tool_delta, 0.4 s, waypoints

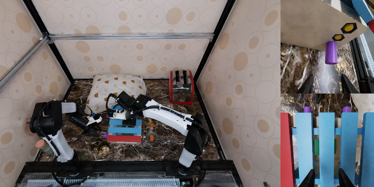R -77 673 366, -32 93 20, 3 -20 98, 42. L -263 802 345, 78 55 -29, -2 -44 -90, 46. Camera 866, 0 76 64, 100 0 0

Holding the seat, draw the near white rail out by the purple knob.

R500501501500500500499 L505514504493504494499
